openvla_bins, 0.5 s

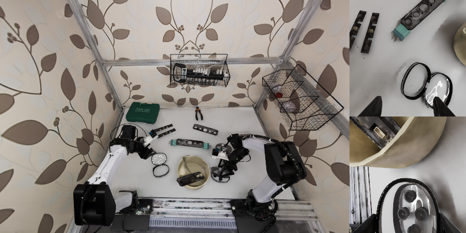R 263 308 827, -53 76 38, 20 -32 93, 72. L -135 184 832, 52 25 82, 59 58 -56, 62. Camera 887, -4 -66 -75

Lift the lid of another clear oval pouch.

128 128 128 128 128 129 254 128 128 128 128 128 128 172
